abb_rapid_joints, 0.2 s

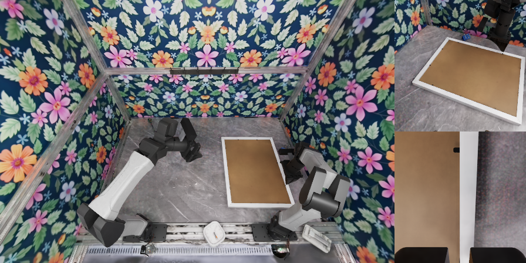R joints -25 95 62 -55 -1 -24, 219 -427 51, 4 -1 -100, -2 -100 1, 0. L joints -30 79 85 -42 34 21, 275 53 293, 30 -82 -49, -93 -36 2, 58. Camera -103 47 903, 63 1 -78, 0 -100 -1
T_ROB_R: MoveAbsJ [-25.4,95.2,62.0,-54.7,-0.5,-24.4], vmax, fine, tool0;
T_ROB_R: g_MoveTo 0.0;
T_ROB_L: MoveAbsJ [-29.9,79.1,84.7,-41.9,33.9,21.1], vmax, fine, tool0;
T_ROB_L: g_MoveTo 58.1;

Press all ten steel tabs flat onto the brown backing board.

T_ROB_R: MoveAbsJ [-25.4,95.4,62.1,-54.9,-0.1,-24.5], vmax, fine, tool0;
